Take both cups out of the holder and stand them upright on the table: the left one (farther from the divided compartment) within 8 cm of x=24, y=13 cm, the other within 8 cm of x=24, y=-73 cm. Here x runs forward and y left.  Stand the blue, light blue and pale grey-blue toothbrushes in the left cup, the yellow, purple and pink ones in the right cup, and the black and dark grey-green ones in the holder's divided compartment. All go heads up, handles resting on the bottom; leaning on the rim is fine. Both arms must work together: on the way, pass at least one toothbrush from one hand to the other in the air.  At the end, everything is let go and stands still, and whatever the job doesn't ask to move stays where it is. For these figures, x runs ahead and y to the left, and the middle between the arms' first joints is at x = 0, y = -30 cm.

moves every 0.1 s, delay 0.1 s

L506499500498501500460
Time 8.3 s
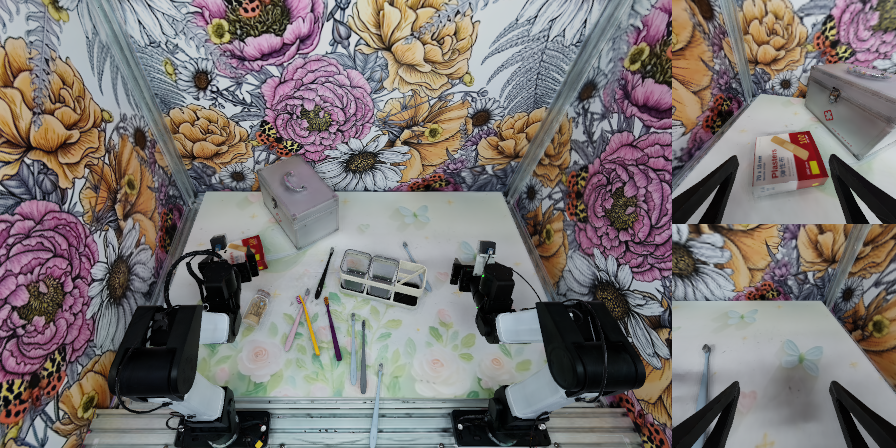C550 R597699382515536592599493486094 L429689385481523595598499520093

L513499499496502500460
L526496498492504500460
L537491498490506500477
L531491500491504501487
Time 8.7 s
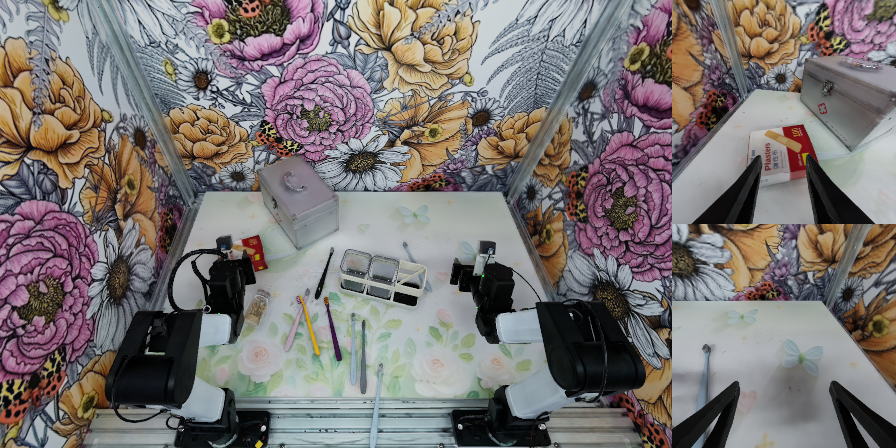C550 R597699382515536592599493486094 L435690384485528595599500516040

L530495499489503501500
L531502496485503501500
L538500495484504501500
L525497496489502501500
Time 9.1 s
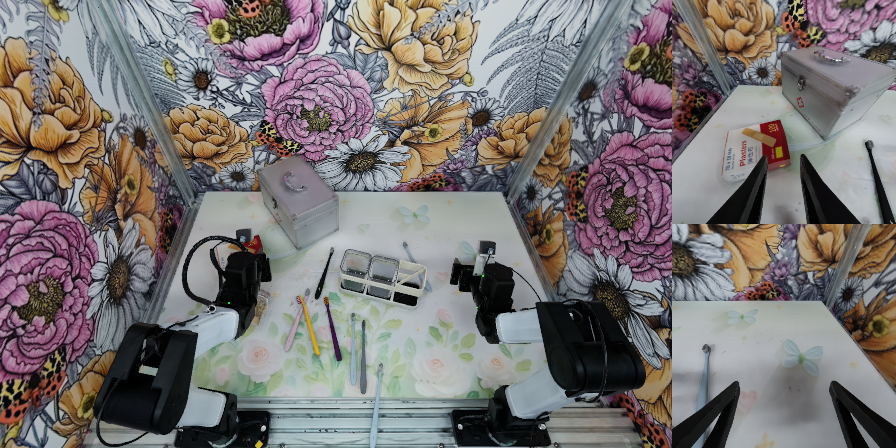C550 R597699382515536592599493486094 L448687384493537592600502507033

L524498495488501501500
L527499494486502502500
L537494495485504502500
L527494496490503501500
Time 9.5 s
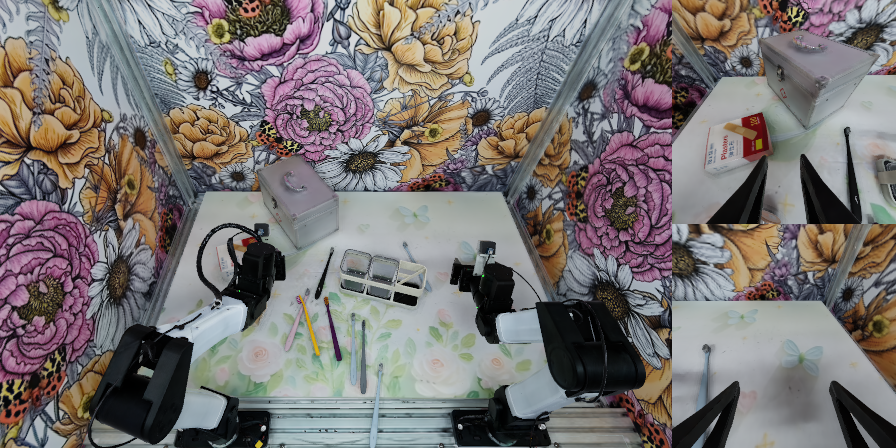C550 R597699382515536592599493486094 L459686383498548588600503501033

L524501494488502502500
L527507492485502503500
L537502494483504503500
L528498496488503502500
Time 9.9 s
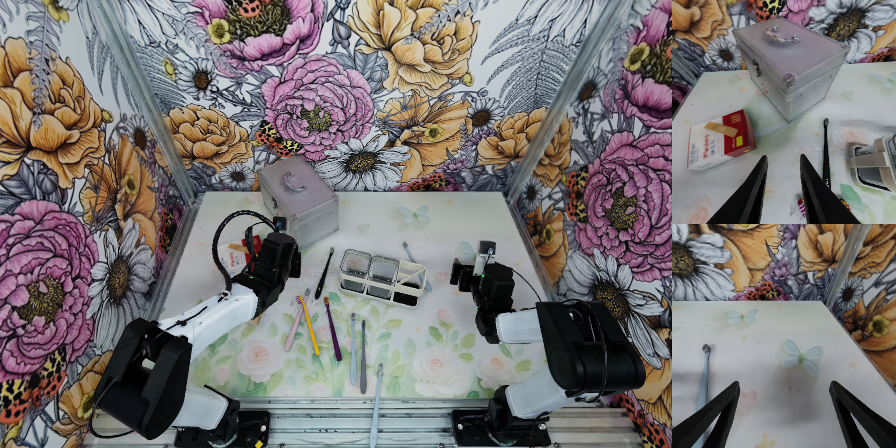C550 R597699382515536592599493486094 L470684382503557582600504494033

L524500494488502502500
L527504492486503503500
L538501493484505503500
L529499494488503502500
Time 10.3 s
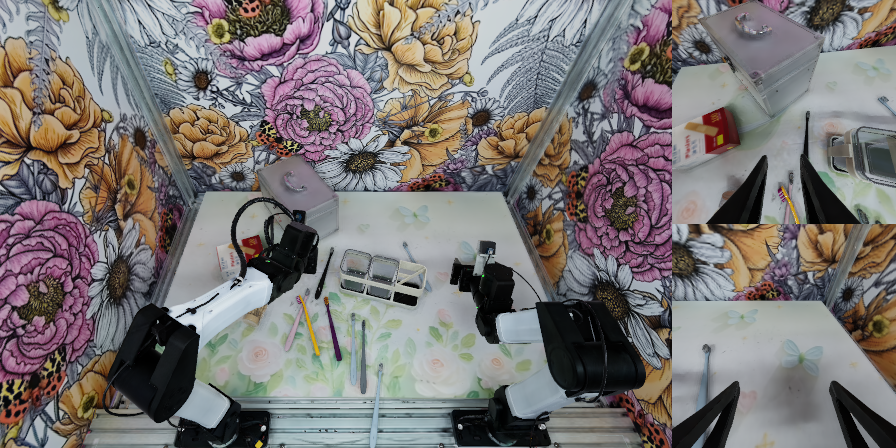C550 R597699382515536592599493487094 L483683382507567574599504487033

L527500492487503501500
L528502490486504502500
L534501491485506502500
L530501491487505501500
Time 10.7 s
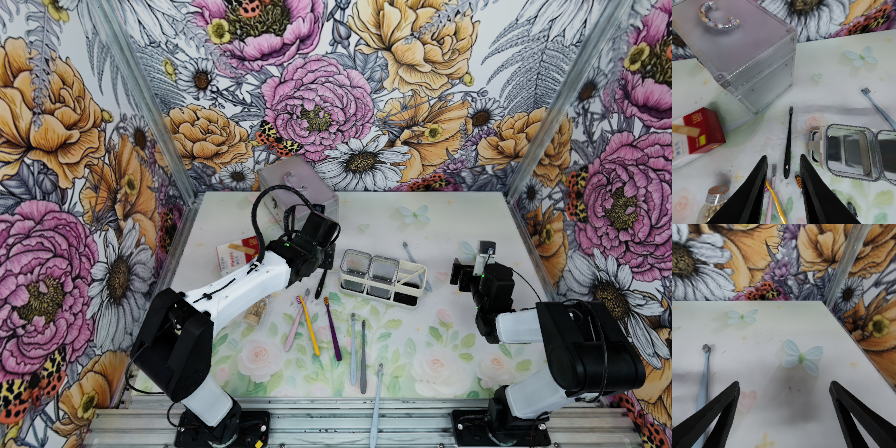C550 R597699382515536592599493487094 L491681381510574567598503483033

L522502490488504501500
L517503491489503502500
L517503492491503502500
L516502493492503501500
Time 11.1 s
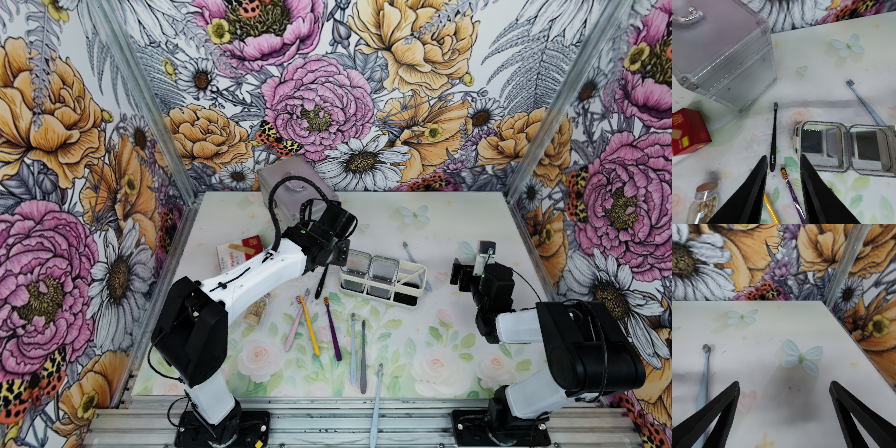C550 R597699382515536592599493487094 L499680380512579560598502478033

L512502493493502501500
L511501494494502501500
L510501495495502501500
L511501495495502501500
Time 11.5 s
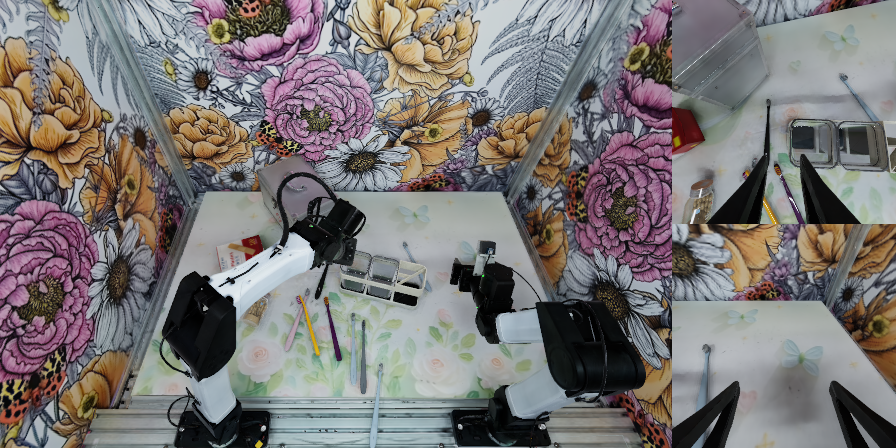C550 R597699382515536592599493487094 L503681379513582555597501476033

L511501496495502501500
L509500496496501501500
L506501496496501501500
L503501496497500501500
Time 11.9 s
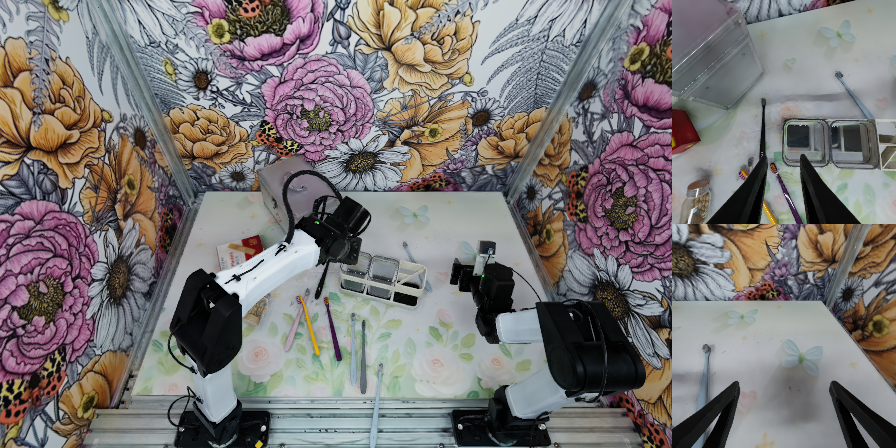C550 R597699382515536592599493487094 L505680379514584553597500474033

L502501497
L502501498
L502501498
L502500499
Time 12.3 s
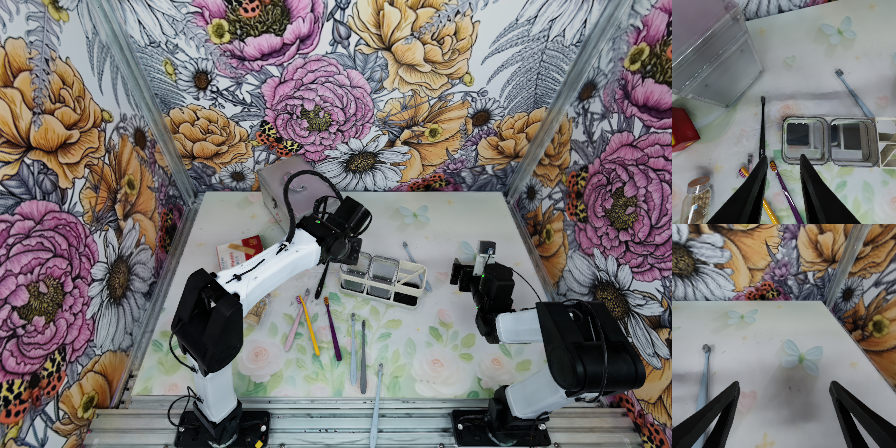C550 R597699382515536592599493487094 L505681379513585552597501474033

hold
hold
hold
hold
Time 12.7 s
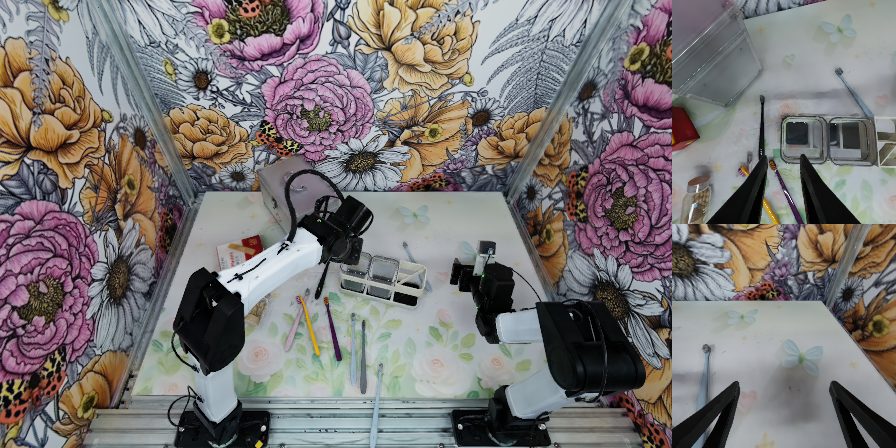C550 R597699382515536592599493487094 L506681378513585551597501474033

hold
L501502503500501500500
L501503506
L501507510500503500500
L500510514501503499500
L501515515502504499500
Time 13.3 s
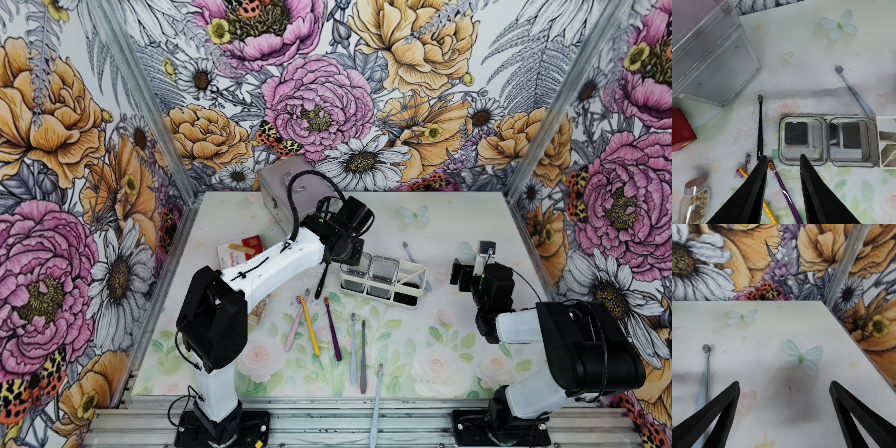C550 R597699382515536592599493487094 L507682379514586549596500473033

L499518517502503499500
L497524513
L496527508
L496521505
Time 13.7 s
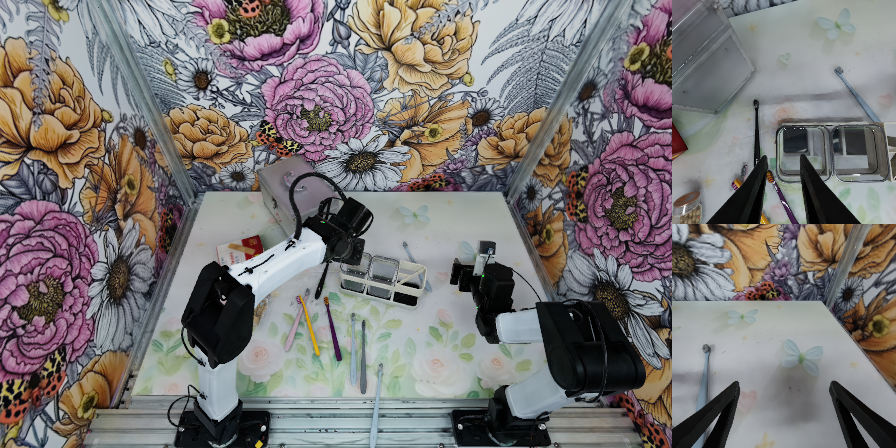C550 R597699382515536592599493487094 L508687382516586549595500470033

L496517505
L496514506
L495515505
L495514504
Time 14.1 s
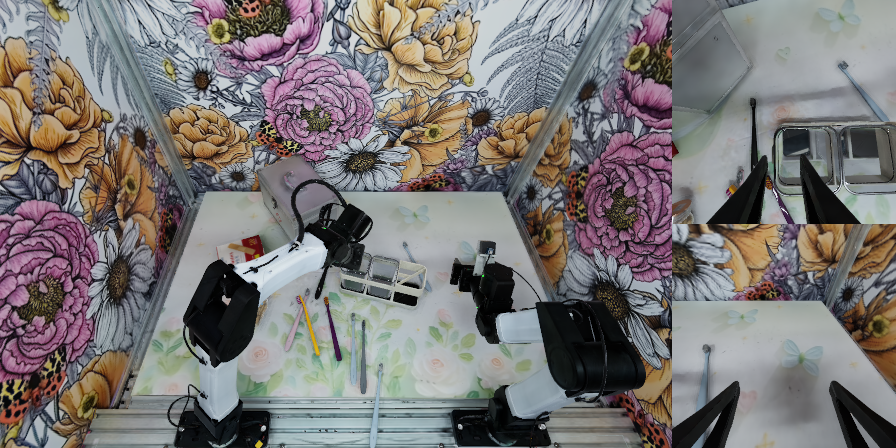C550 R597699382515536592599493487094 L508692382516585549595499470033

L494513504
L494514504
L494515504
L494513503
